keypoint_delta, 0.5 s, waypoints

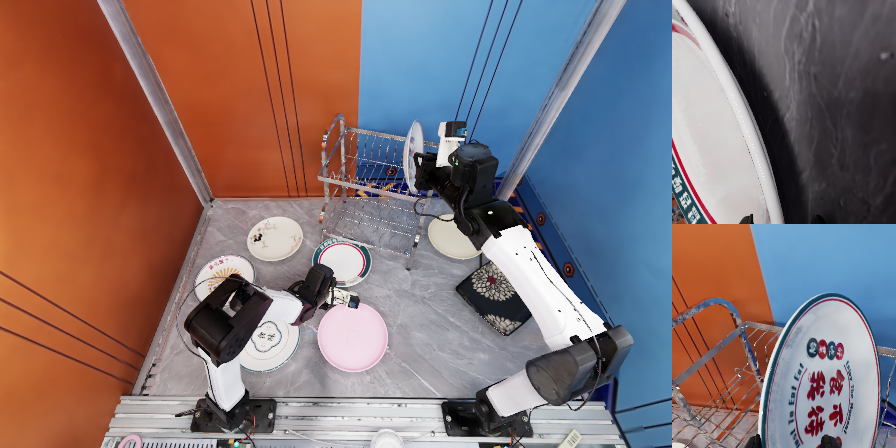R 195 451 576, -23 17 96, 96 18 20, 27. L -37 868 480, 29 68 68, -27 74 -62, 26. Camera 889, -2 77 64, 100 2 0

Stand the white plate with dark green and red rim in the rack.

R503525485496528492505528493 L502499503510479517496517484
